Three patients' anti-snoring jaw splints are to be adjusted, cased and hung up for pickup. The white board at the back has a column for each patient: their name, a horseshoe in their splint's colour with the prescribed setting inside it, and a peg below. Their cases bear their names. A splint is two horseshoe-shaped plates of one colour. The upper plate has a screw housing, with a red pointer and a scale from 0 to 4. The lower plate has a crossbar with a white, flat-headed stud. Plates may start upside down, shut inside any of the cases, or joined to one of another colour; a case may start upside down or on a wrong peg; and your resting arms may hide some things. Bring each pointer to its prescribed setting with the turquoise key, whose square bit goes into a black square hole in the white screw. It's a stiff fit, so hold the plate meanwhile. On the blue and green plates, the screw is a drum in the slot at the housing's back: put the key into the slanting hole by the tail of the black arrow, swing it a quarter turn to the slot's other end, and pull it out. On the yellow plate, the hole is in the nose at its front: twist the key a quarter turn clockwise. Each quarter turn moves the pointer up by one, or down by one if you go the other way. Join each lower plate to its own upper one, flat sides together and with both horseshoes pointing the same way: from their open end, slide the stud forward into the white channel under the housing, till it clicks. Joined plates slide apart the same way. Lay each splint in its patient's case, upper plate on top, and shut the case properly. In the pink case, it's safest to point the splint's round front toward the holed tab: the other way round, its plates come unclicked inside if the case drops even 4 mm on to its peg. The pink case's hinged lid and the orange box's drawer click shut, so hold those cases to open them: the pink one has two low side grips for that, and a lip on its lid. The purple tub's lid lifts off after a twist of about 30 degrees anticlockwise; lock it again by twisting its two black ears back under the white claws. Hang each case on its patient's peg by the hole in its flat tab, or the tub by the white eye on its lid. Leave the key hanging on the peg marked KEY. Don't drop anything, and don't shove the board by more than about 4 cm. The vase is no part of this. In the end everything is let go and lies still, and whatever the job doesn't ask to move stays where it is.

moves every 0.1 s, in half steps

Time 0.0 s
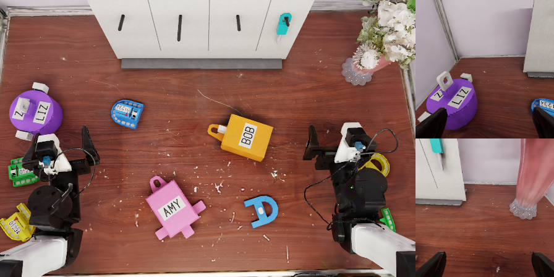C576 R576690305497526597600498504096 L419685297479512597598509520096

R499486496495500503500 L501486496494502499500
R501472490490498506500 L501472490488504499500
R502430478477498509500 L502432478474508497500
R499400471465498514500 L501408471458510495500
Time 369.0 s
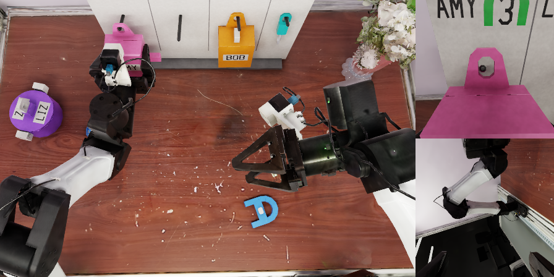C576 R516637270406530482533594488090 L456670343502501600600500498080

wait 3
L500500502
L498502501
L495506503
L493508504
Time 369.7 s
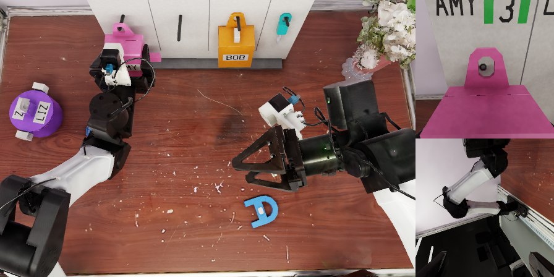C576 R516637270406530482533594488090 L456671343502501600600500498080

L494510509
L495506511504498499490
L497502512
L499500512
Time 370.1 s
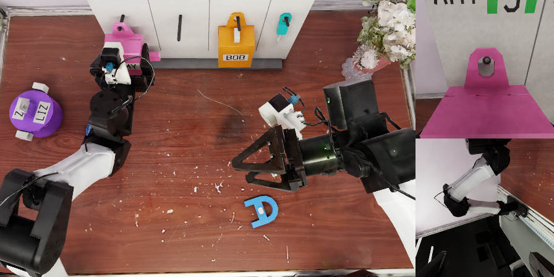C576 R516637270406530482533594488090 L455673345502501600600500498080

L498502514
L498502516
L497500512
L499500510
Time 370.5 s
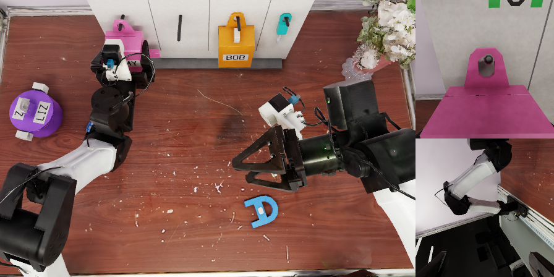C576 R516637270406530482533594488090 L455674348501501600600500499080

L499502510
L501502513
L499502512
L498502514
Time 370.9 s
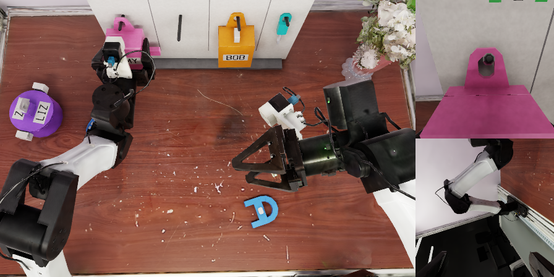C576 R516637270406530482533594488090 L455675350501501600600500499080

L499502512
L500504515
L500506515
L500506515
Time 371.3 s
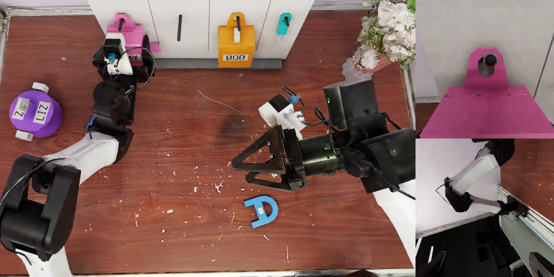C576 R516637270406530482533594488090 L455676352501500600600499499080

L500506515
L500506515
L501506513
L500506508
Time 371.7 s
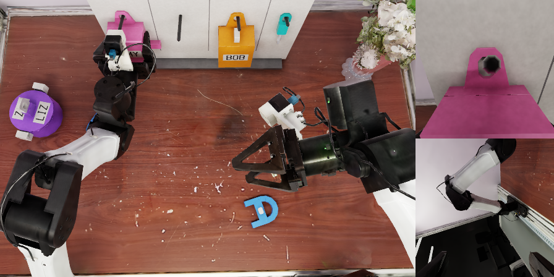C576 R516637270406530482533594488090 L455676354501499600600499499080

L500508506
L499508506
L500500500
L500500500500500500490
